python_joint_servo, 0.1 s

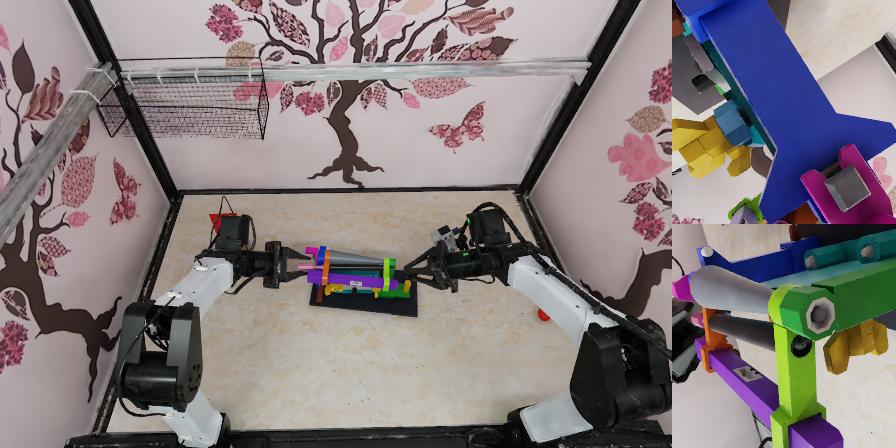R joints 10 87 62 -33 -53 46, 319 -114 186, 19 84 -51, -22 -47 -85, 20. L joints -6 96 62 -21 57 -93, 362 128 155, 23 -86 -45, 84 -5 54, 26. Camera -126 64 894, 64 -1 -77, -3 -100 0
right.servo_j([0.171, 1.512, 1.088, -0.579, -0.920, 0.795])
right.gripper.move(0.020)
left.servo_j([-0.101, 1.671, 1.076, -0.371, 1.000, -1.620])
left.gripper.move(0.026)

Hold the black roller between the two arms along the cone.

right.gripper.move(0.019)
left.servo_j([-0.080, 1.667, 1.094, -0.427, 1.019, -1.565])
